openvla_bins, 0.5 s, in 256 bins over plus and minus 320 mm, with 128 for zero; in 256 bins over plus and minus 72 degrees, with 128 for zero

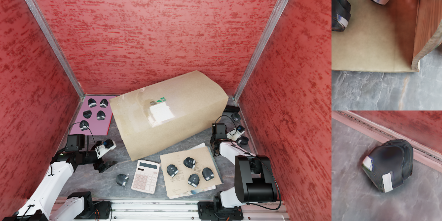R 374 171 894, 72 7 69, 49 66 -57, 89. L -267 222 803, 60 13 79, 48 72 -49, 81. Camera 878, 1 -64 -77

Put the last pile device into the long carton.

128 128 128 128 128 128 253 127 133 121 126 126 140 230
